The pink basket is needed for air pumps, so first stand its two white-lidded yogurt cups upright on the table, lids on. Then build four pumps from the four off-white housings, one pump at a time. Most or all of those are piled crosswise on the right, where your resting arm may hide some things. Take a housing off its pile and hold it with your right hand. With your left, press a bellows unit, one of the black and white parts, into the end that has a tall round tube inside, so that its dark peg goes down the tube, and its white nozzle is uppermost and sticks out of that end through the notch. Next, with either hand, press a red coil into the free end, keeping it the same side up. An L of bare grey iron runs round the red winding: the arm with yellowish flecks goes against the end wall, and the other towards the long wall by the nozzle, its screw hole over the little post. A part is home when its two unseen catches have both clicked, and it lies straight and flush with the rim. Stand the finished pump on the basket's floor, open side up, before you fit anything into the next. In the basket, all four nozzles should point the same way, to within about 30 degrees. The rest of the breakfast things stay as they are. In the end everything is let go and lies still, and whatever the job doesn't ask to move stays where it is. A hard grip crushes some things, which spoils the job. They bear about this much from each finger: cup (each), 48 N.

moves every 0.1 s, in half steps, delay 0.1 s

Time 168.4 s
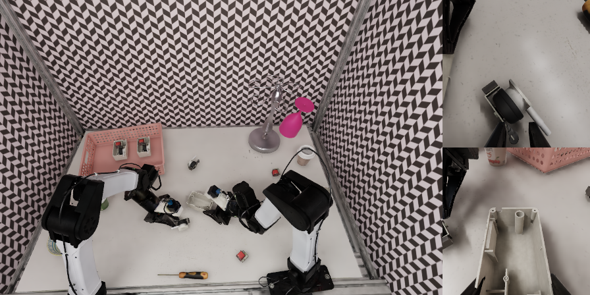C550 R490711357418545535539498592056 L461715342564571471463496407019

hold
L493484503
L488470504
L484448506
L483426508
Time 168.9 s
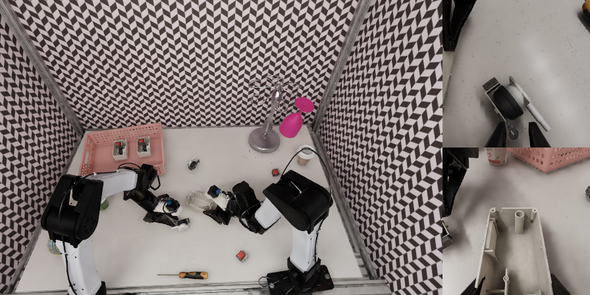C550 R490711357418545535539498592056 L460715342564571472463496407019

L490420505504486505500
L493424496503472509500
L501448484501444513500
L507476481502422516500
